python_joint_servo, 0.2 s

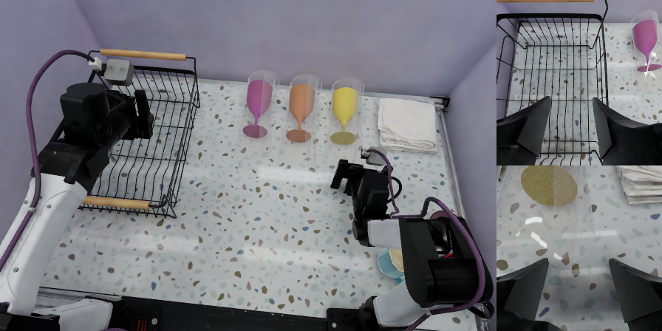R joints 2 99 25 50 10 4, 398 -316 30, 91 -14 -40, -16 -99 0, 86. L joints -10 81 78 -26 -4 -2, 421 245 274, 87 -7 -49, -8 -100 -1, 57. Camera 5 -14 867, 44 1 -90, 1 -100 0
right.servo_j([0.026, 1.727, 0.445, 0.875, 0.169, 0.074])
right.gripper.move(0.086)
left.servo_j([-0.168, 1.414, 1.356, -0.447, -0.073, -0.033])
left.gripper.move(0.057)

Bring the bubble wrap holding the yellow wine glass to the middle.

right.servo_j([0.013, 1.745, 0.480, 0.876, 0.154, 0.064])
left.gripper.move(0.056)
